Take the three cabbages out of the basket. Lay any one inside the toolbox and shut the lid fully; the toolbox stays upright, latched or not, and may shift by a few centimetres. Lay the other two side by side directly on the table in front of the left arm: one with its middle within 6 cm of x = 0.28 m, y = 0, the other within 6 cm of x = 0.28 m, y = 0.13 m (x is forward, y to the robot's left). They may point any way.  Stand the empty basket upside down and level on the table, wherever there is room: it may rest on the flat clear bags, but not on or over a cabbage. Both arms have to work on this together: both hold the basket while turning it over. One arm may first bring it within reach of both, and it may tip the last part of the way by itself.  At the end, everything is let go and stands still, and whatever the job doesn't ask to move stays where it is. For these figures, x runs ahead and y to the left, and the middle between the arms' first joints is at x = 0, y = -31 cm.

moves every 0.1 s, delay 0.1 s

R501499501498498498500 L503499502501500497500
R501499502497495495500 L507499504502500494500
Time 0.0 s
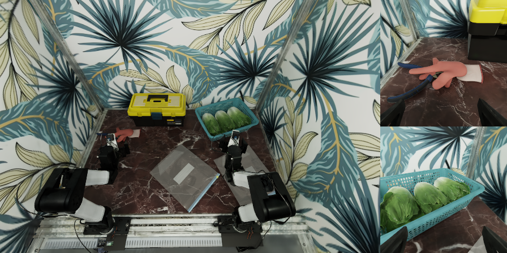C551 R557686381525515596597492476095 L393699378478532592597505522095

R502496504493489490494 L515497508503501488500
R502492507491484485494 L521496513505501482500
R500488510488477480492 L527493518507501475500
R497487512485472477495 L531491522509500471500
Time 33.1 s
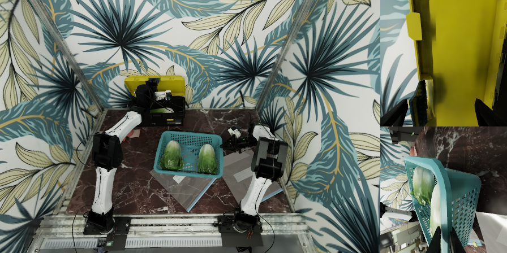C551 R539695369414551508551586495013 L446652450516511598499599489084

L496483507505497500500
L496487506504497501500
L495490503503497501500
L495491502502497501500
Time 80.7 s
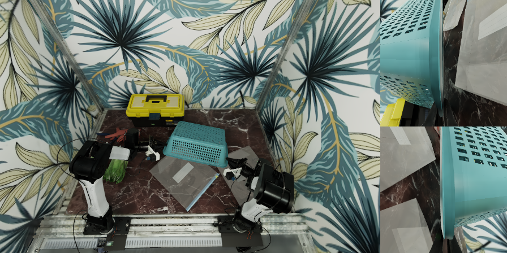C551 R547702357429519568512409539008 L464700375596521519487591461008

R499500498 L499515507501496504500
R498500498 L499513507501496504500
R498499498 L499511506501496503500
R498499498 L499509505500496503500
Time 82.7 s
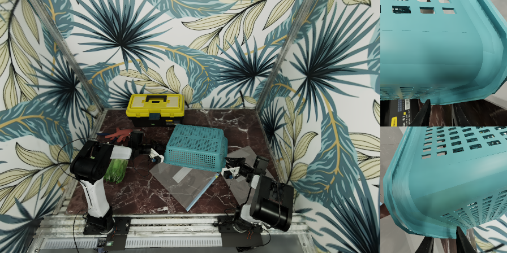C551 R545705355433538564505416555030 L461715376582551527467580450029

R539514503487517488500 L479481513496491501500
R544510504488518490500 L475478517495488499500
R544505504489518491500 L474473520495486497500
R543503503489518492500 L476470520495485496500
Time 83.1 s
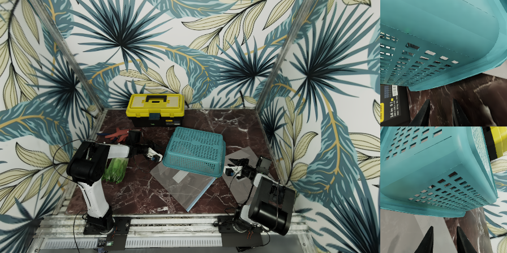C551 R555707355444548567513425565030 L451717379572561533469571437029

R537488501489521495516 L482455517494483493516
R532475500488523498516 L487441514494481490516
R528462499489525501523 L491429512493480488523
R528459498487527503515 L493424512493478487515
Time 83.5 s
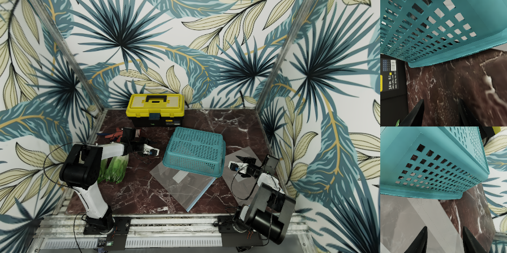C551 R561699356454551572525429566052 L445709381566564541481566427051

R527466495486526505518 L493431511493479487518
R525472494485525505511 L493439508492480487511
R521487494487519502506 L497456505494487489506
R516497495490513498500 L500466504497493490500
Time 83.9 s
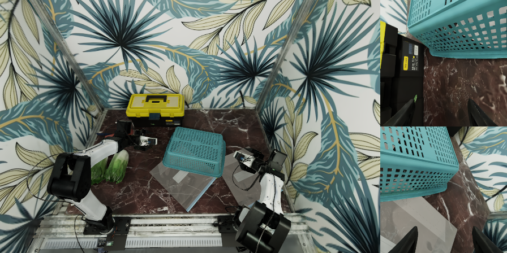C551 R565687356462553576545439565070 L441696383559565549500560420069

R514504495493509495500 L503473503500497491500
R514503497496507493500 L505474504503500491500
R515500499498505491500 L506471506505501492500
R514499500499504491500 L507470506506502492500
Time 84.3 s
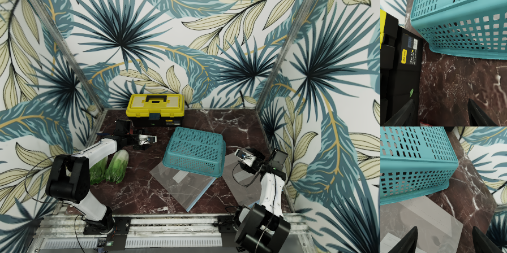C551 R565688354464557574550445567070 L440696383557567548505556417069

R513499501500504491500 L508471505507502492500
R511498501500502492500 L508477503506503493500
R508499501500501494500 L507486501504503495500
R505499501500501496500 L505495501502503497500
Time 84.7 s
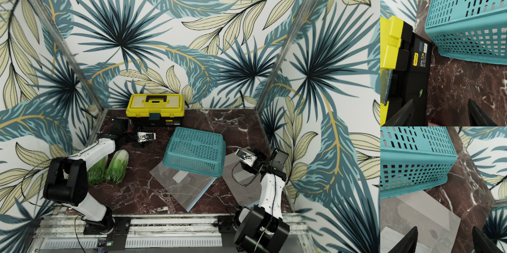C551 R568688354470559575548442565070 L442689384561561551507560420069

R502501501 L503499501
hold
hold
L499503500
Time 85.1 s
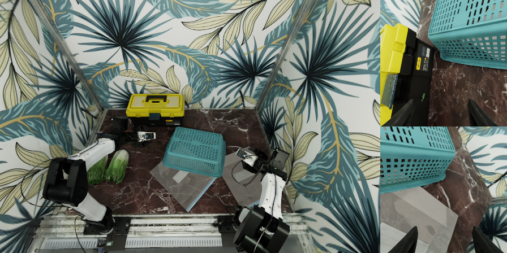C551 R569688354472560575548441565070 L443688384563559551507561421069

L499503500
L499503500
L499503500
L499503500
L499503500
L499503500
L500503500
L500503500
R499501499 L500503500
L499503500
R499501499 L499502500
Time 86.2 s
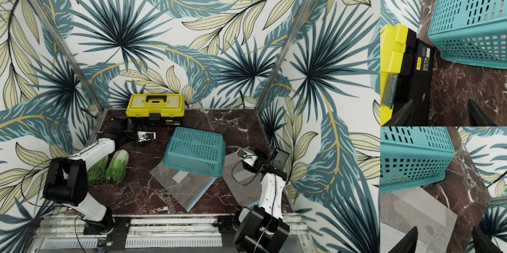C551 R569688355472560575548441565070 L442689384563559551507561421069

R498501499
R498501499
R498501499
hold
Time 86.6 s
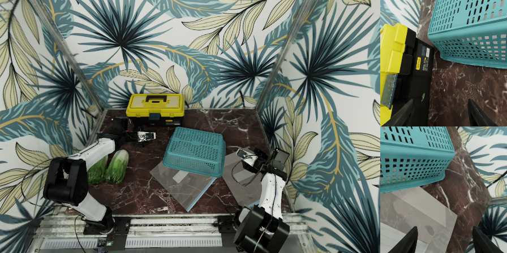C551 R569688355472560575548441565070 L442689384563559551507560421069

hold
hold
hold
hold
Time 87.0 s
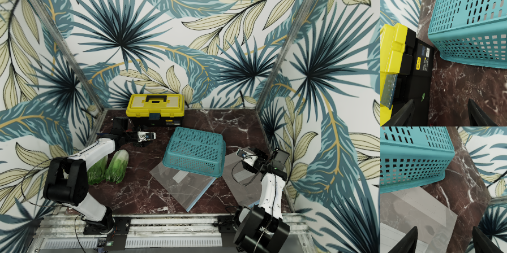C551 R569688355472560575548441565070 L442689384563559551507560421069

done
